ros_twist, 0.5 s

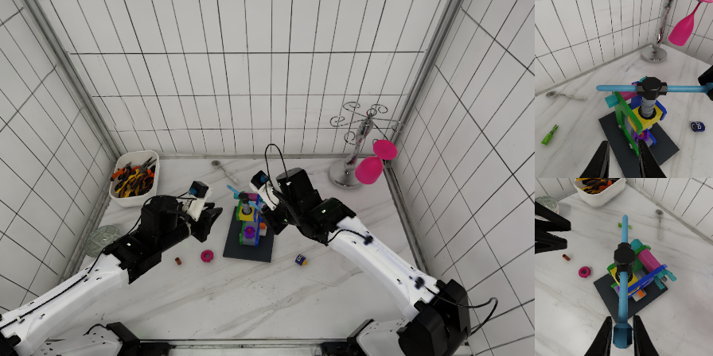R 304 -54 252, 50 55 -67, 74 -67 0, 20. L 312 82 249, 73 -56 -40, -61 -79 -1, 24. Camera -126 -65 893, 65 0 -76, 0 -100 -1

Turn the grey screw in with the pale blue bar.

right_twist: {linear: {x: 0.003, y: 0.001, z: 0.003}, angular: {x: 0.01, y: -0.01, z: 0.01}}
right_gripper: {position: 0.040}
left_twist: {linear: {x: 0.005, y: 0.116, z: -0.045}, angular: {x: 0.19, y: 0.28, z: 0.03}}
left_gripper: {position: 0.024}
